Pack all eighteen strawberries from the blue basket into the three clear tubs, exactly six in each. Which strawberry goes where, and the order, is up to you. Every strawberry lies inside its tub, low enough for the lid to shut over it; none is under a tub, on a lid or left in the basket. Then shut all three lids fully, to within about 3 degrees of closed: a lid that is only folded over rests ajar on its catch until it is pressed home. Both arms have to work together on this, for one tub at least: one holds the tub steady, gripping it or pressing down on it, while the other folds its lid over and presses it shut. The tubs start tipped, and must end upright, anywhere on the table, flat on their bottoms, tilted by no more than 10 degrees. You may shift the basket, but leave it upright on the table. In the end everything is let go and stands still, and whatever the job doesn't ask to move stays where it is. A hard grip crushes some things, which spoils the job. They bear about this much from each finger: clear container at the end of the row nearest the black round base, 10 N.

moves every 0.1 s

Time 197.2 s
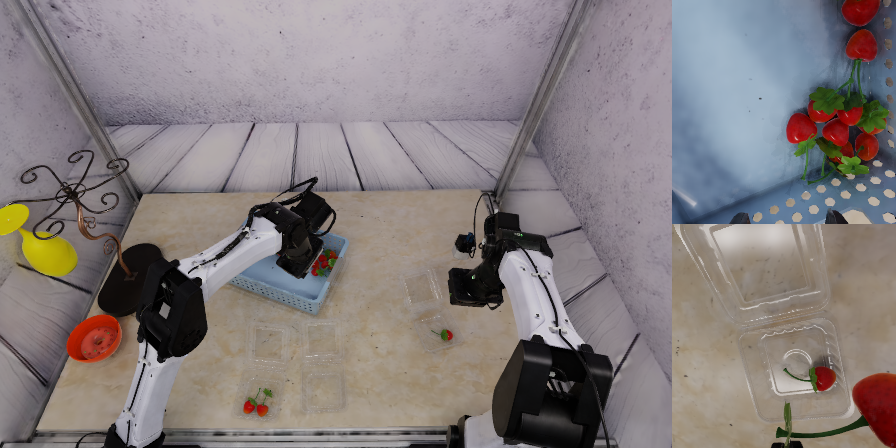C549 R562684356477595520597523504000 L481695388508595531556470577032

R495506484495499508500 L505509510
R492506486495498508500 L504508508
R490506488495497508500 L503506506
R489506488495497507500 L503505506
R489506488494498507500 L504505506
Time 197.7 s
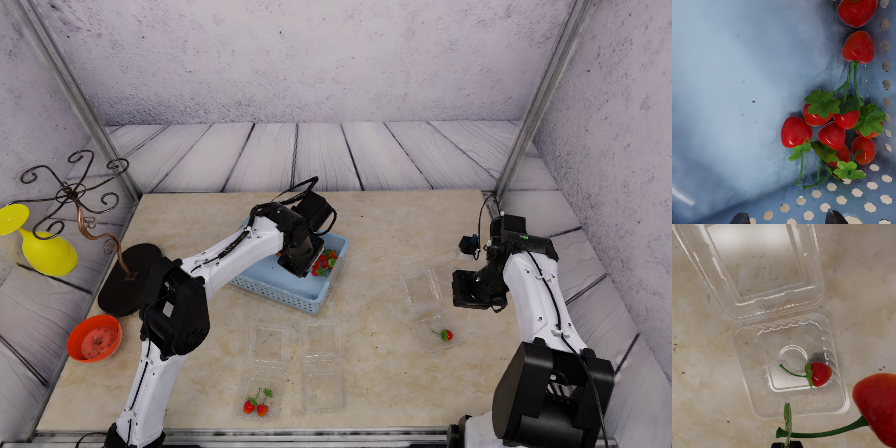C549 R563684355476595521597524504000 L481696389509595530555470578032

R489506488494498507500 L503505505
R489506489494498507500 L502503503
R490506490495498506500 L502501501
R493505493497499505500
R496504497498499503500
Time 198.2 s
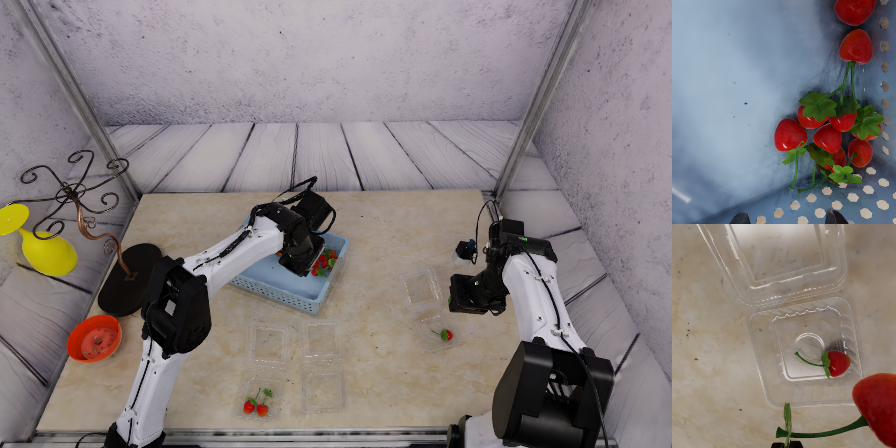C549 R561685352470594516595529504000 L482697390511595530555469578032

R499502499
hold
hold
R501501502
hold
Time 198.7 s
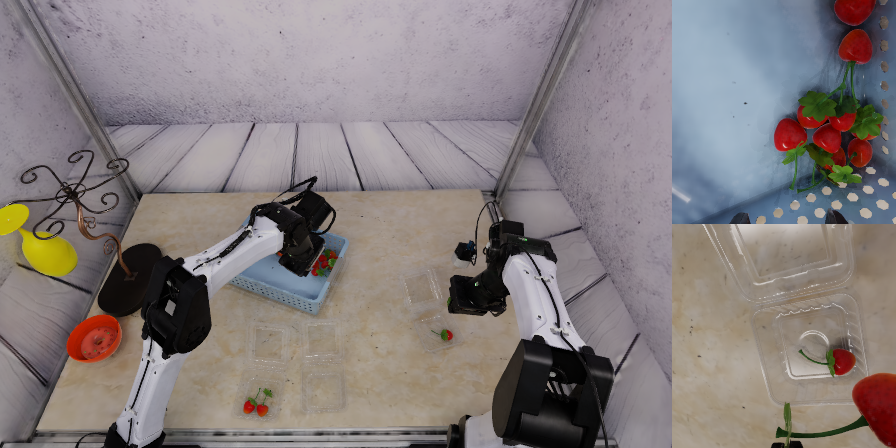C549 R560685352469594515595531505000 L482697390511595530555469578032

hold
R501499501
R501499501
R501499501
R501499501
R494508505 L499509504500508501500
R486517509 L498518508500515501500
R481528510 L499526511499521500505
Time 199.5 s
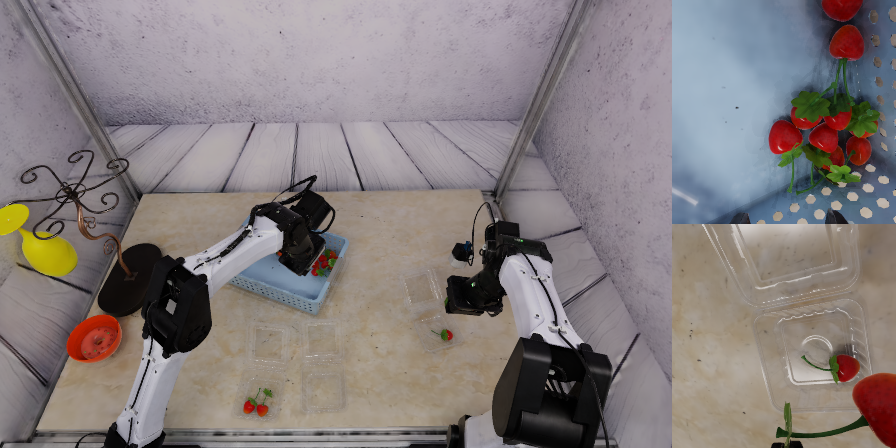C549 R558688353469594515595531506000 L482698392513594530561468573033

R479534511 L498533511499523500505
R485536512 L501537508499518501500
R489536513501503499500 L505537506499513500500
R494536512502503498500 L508532504499507500500
R497535509503503498500 L508529503499504499500
